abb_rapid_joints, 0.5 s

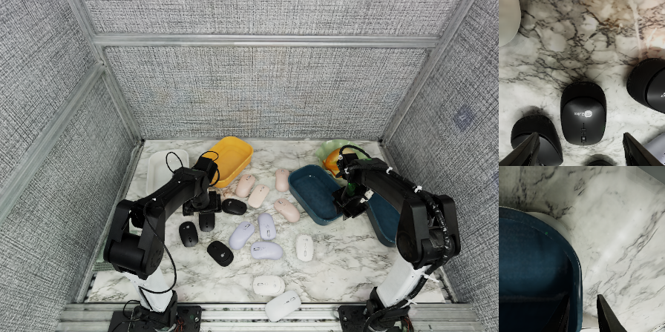R joints 8 103 75 -65 0 67, 311 -263 75, -4 0 -100, -86 -50 4, 26. L joints -16 100 68 -50 -3 -23, 328 223 68, 16 2 -99, 13 -99 0, 79. Camera -130 69 881, 63 -1 -77, 0 -100 1
T_ROB_R: MoveAbsJ [7.7,102.9,75.4,-64.8,-0.3,66.7], vmax, fine, tool0;
T_ROB_R: g_MoveTo 26.1;
T_ROB_L: MoveAbsJ [-15.8,99.6,68.3,-50.1,-3.5,-23.0], vmax, fine, tool0;
T_ROB_L: g_MoveTo 78.8;

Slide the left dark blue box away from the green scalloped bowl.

T_ROB_R: MoveAbsJ [7.9,103.3,72.0,-59.3,-0.1,67.0], vmax, fine, tool0;
T_ROB_R: g_MoveTo 26.3;
T_ROB_L: g_MoveTo 77.7;
